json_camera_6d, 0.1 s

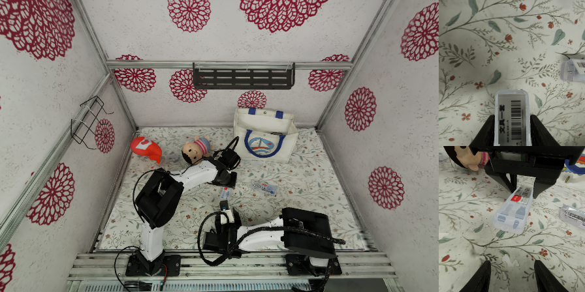R 35 281 840, -2 -40 91, 98 -17 -6, 48. L 43 172 921, 24 39 89, 95 7 -29, 36. Camera 886, 0 -64 -77
{"right": {"position": [0.035, 0.281, 0.840], "rotation": [-0.179, -0.899, -0.400, 0.984, -0.170, -0.058], "gripper": 0.048}, "left": {"position": [0.043, 0.172, 0.921], "rotation": [0.181, -0.916, 0.358, 0.953, 0.074, -0.293], "gripper": 0.036}}

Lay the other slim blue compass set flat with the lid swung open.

{"right": {"position": [0.039, 0.265, 0.839], "rotation": [-0.176, -0.849, -0.499, 0.976, -0.085, -0.199], "gripper": 0.048}, "left": {"position": [0.040, 0.156, 0.910], "rotation": [0.109, -0.932, 0.347, 0.965, 0.015, -0.261], "gripper": 0.000}}
